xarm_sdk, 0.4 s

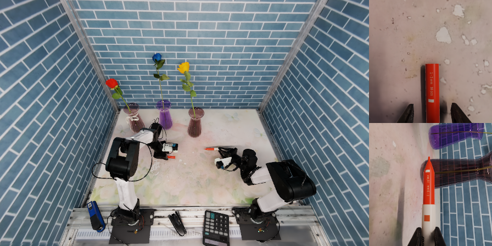R 330 -168 89, 73 63 -26, 33 1 94, 14. L 328 159 23, -5 -42 -90, -100 9 2, 40. Camera -125 65 888, 64 -2 -77, -1 -100 1
right.set_servo_cartesian([330.0, -167.8, 88.7, 105.4, -11.5, 127.3])
right.set_gripper_position(130)
left.set_servo_cartesian([327.8, 159.0, 23.4, 178.8, -25.3, -94.4])
left.set_gripper_position(370)

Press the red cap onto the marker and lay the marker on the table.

right.set_servo_cartesian([330.0, -167.7, 88.7, 105.4, -11.5, 127.3])
right.set_gripper_position(0)
left.set_servo_cartesian([324.9, 154.3, 13.6, 178.5, -25.1, -94.3])
left.set_gripper_position(359)
